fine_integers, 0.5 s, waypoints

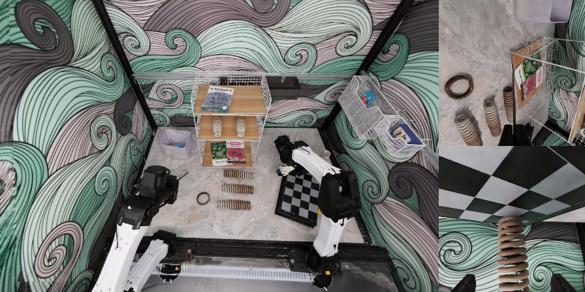R 402 -307 128, 25 -68 -68, 95 30 5, 65. L 210 275 246, 70 -9 -71, 70 -9 70, 3. Camera -101 60 897, 61 7 -79, 8 -100 -2
40235,-30668,12769,14344,19192,-5624,6511,21005,27451,24614,18569,16296,6684,279

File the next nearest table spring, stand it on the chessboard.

35419,-23990,11522,15726,19979,-4543,6602,21004,27451,24613,18569,16296,6684,0
